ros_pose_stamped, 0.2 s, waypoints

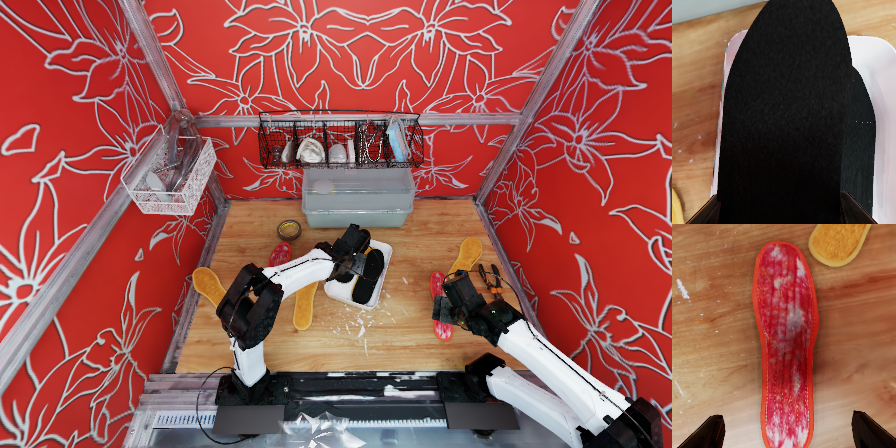R 194 -269 92, 49 -10 -86, -20 -98 1, 79. L 361 28 104, 52 -20 -83, -32 -95 2, 66. Camera -133 76 886, 64 0 -77, -1 -100 0
right_pose: {position: {x: 0.1943, y: -0.2693, z: 0.0925}, orientation: {x: 0.961, y: -0.095, z: 0.260, w: 0.029}}
right_gripper: {position: 0.0786}
left_pose: {position: {x: 0.3609, y: 0.0279, z: 0.1041}, orientation: {x: 0.944, y: -0.152, z: 0.287, w: 0.058}}
left_gripper: {position: 0.0657}

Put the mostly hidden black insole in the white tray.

right_pose: {position: {x: 0.1942, y: -0.2693, z: 0.0923}, orientation: {x: 0.961, y: -0.094, z: 0.259, w: 0.029}}
right_gripper: {position: 0.0794}
left_pose: {position: {x: 0.3603, y: 0.0290, z: 0.1009}, orientation: {x: 0.945, y: -0.149, z: 0.287, w: 0.053}}
left_gripper: {position: 0.0532}
